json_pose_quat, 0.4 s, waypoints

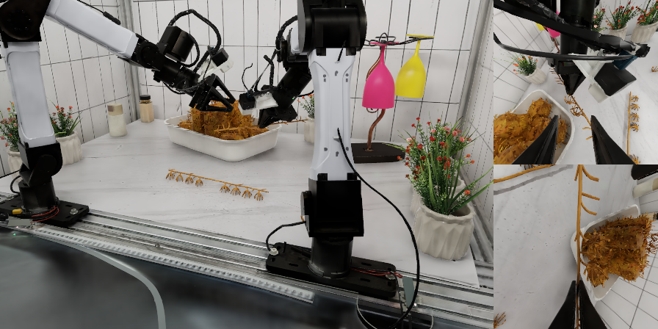R 400 -64 124, 20 58 -79, 57 59 58, 3. L 348 11 183, 35 -79 -50, -93 -25 -27, 42. Camera -503 -342 385, 87 31 -37, 34 -94 -1
{"right": {"position": [0.400, -0.064, 0.124], "rotation": [0.002, -0.317, -0.891, -0.325], "gripper": 0.003}, "left": {"position": [0.348, 0.011, 0.183], "rotation": [0.204, 0.644, -0.578, 0.458], "gripper": 0.042}}

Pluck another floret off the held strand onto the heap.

{"right": {"gripper": 0.000}, "left": {"position": [0.358, -0.008, 0.163], "rotation": [0.215, 0.640, -0.585, 0.450]}}
